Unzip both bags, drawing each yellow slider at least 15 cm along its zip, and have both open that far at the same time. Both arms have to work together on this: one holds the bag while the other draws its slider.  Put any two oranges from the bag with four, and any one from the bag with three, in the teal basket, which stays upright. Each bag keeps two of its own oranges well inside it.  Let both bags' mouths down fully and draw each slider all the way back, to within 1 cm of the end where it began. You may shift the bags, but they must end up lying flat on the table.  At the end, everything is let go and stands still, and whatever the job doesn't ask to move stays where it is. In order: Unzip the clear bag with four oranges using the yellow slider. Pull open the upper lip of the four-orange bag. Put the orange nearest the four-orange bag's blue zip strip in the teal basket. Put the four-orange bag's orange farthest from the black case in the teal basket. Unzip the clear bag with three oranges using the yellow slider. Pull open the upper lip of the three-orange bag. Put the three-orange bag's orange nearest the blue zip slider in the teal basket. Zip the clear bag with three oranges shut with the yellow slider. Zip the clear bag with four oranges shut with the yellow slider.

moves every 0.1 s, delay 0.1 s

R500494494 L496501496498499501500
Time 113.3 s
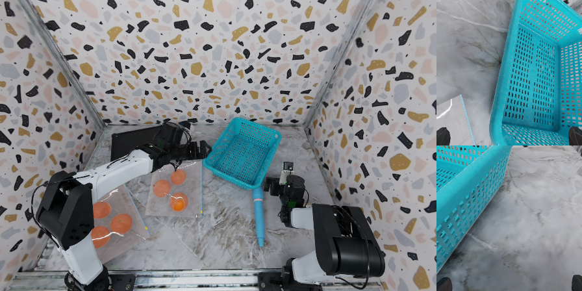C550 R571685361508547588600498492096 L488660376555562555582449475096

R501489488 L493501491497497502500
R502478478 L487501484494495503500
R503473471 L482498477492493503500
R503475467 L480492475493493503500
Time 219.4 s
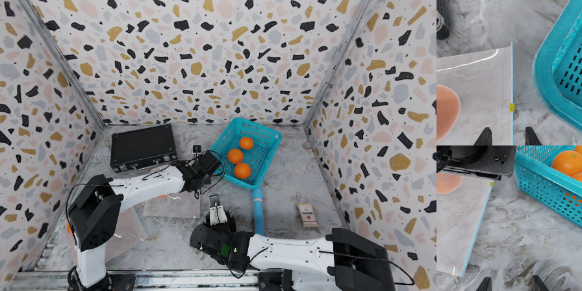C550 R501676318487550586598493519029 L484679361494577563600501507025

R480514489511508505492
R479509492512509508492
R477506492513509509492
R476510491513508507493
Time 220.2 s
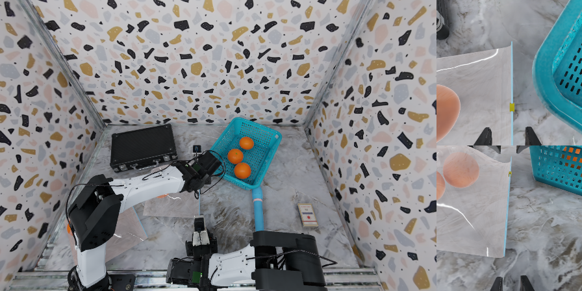C550 R489688311492537593600498510014 L484679361494577563600501507025

R493507504507503501500
R491506504506502501500
R493504503505502500500
R494504504505501499500
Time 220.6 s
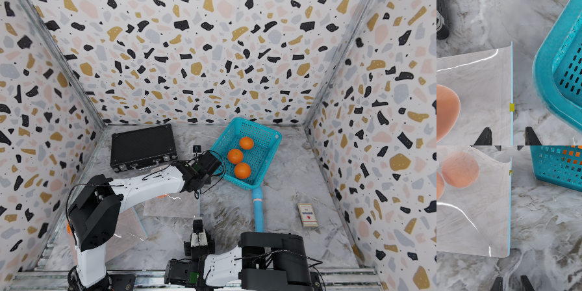C550 R488690311492535593600500509014 L484679361494577563600501507025

R495505506504501498500
R496506508504501498500
R499506507504501497500
R500505505504501496500
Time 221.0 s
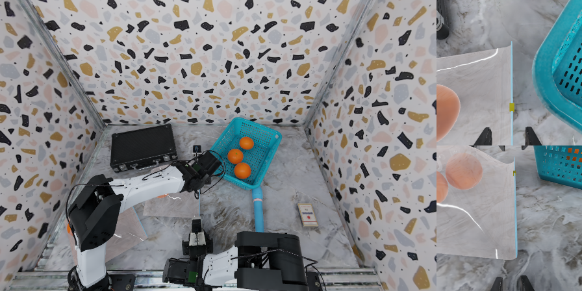C550 R486690312491534594600502508014 L484679360494577563600501507025

R501505503504501496500
R503506502503501495500
R503506502503501495500
R504506502503501495500
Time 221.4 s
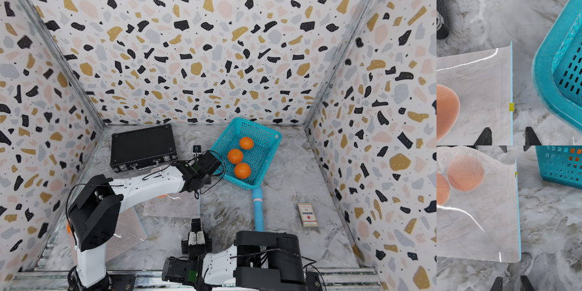C550 R485691313491533594600503509014 L484679360494577563600501507025

R503504502503501495500
R502501502503501497500
R501499501
R499498501
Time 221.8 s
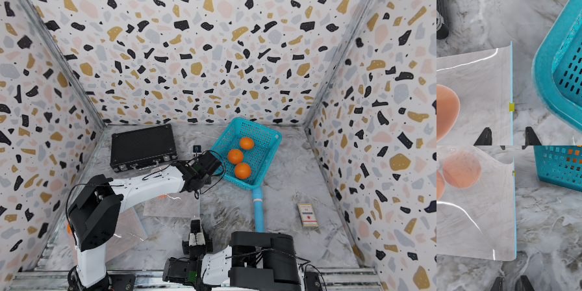C550 R487692313493531595600498508014 L484679360494577563600501507025

hold
hold
hold
hold
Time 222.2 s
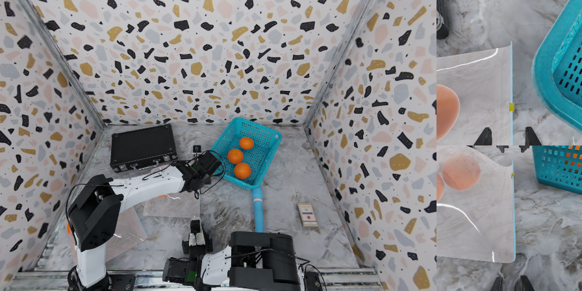C550 R486691313493531595600498508014 L484679360494577563600501507025

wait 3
R500502501 L500502501
R501503502 L500504502
R501506504 L502511505
R502508506 L503516508
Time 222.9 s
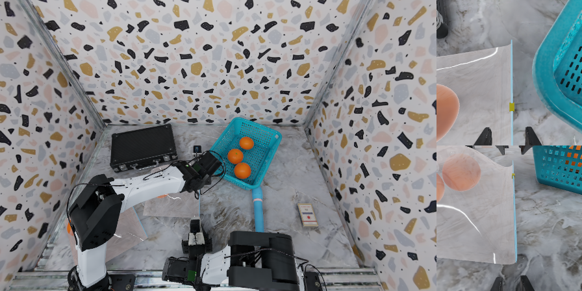C550 R486692314494530595600498507014 L485681361494578563600502507025

R503511508 L504520510
R504511508 L503520511
R503510506 L501514510
R501507504 L500511509
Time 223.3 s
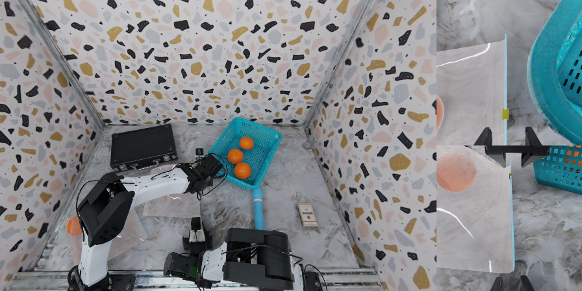C550 R487694317495529596600498506014 L486687363494578562600502507025

R500506503 L499510508
R500507503497498500500 L498510507
R501507502497498500500 L497510506
R501508502497498499500 L496510505
